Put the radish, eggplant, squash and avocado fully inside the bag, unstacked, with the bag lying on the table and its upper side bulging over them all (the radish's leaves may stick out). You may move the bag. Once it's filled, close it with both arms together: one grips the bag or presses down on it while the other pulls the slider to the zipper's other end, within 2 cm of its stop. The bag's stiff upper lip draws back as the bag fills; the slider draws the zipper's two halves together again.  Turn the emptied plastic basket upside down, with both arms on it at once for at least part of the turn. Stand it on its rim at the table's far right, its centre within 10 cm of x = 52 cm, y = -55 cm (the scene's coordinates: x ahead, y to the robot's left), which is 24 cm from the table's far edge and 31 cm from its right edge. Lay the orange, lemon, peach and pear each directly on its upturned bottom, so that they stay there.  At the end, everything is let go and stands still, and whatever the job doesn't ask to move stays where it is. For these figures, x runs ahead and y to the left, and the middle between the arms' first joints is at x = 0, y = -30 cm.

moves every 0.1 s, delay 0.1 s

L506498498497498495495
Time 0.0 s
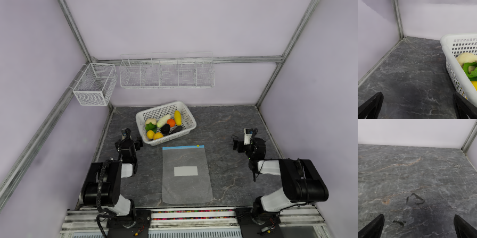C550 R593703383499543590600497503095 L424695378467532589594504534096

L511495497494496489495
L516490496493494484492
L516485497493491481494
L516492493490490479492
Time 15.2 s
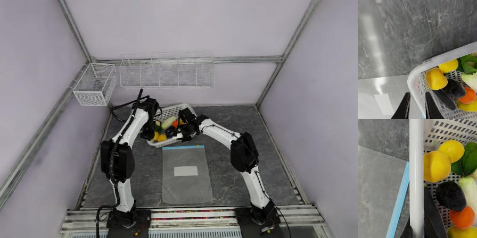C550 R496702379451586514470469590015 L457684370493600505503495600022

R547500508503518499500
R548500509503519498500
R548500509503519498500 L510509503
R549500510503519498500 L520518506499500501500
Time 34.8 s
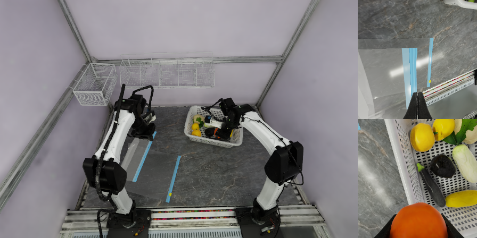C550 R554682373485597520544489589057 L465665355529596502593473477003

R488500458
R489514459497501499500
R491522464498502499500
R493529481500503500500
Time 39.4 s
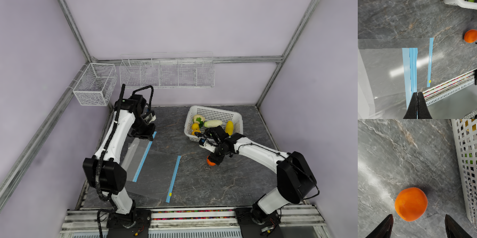C550 R547703354486596524552486584071 L465665355529596502593473477003

R526459523510524496500
R527458526512525496500
R526455530514526497500
R526454532515526498500
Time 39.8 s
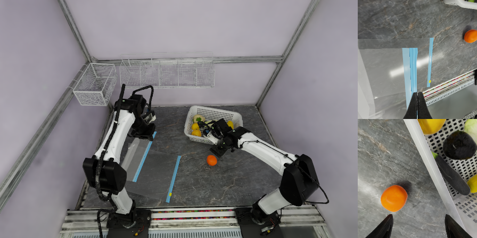C550 R552692361496594535567477571071 L465665355529596502593473477003

R527460532515526498500
R527467532515526498500
R527477532515526498500
R526483533515526498500
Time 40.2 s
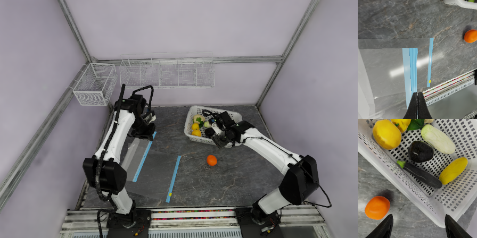C550 R557683370507588547580467550071 L465665355529596502593473477003

R526488536517526499500
R524489540520526500500
R523494542522526501500
R523500542523526501500
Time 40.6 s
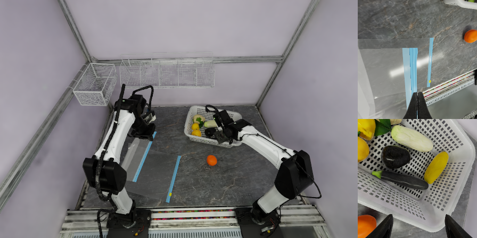C550 R563684378520582553588461527071 L465665355529596502593473477003

R524508540523525502500
R526514539522525501500
R525513537522524501500
R522508535522522501500
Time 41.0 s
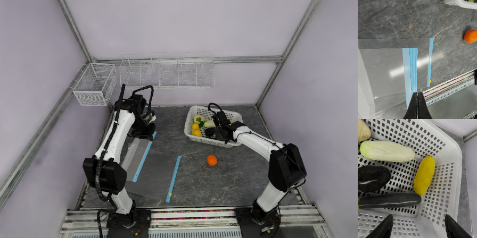C550 R568691388533574559591458502071 L465665355529596502593473477003

R519504530520519502500
R516496523516514501500
R515495520514512501500
R515495517513511500500
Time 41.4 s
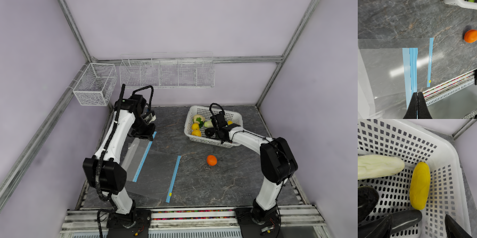C550 R571696395540567563590460484071 L465665355529596502593473477003

R514498516512511500500
R514499514510510500500
R514499512509510500500
R514497512509509500500
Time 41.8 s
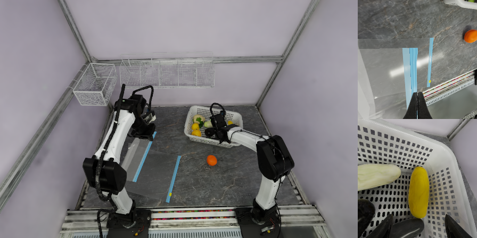C550 R572698398544563564589462476071 L465665355529596502593473477003

R513497512509509499500
R513496512509509499500
R512495510508508499500
R511491509507506499500
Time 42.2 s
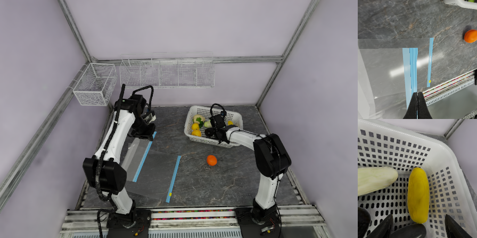C550 R573701400547561564588463470071 L465665355529596502593473477003

R510489508506505500500
R509488507506505499500
R509489507505504499500
R508489507505504499500
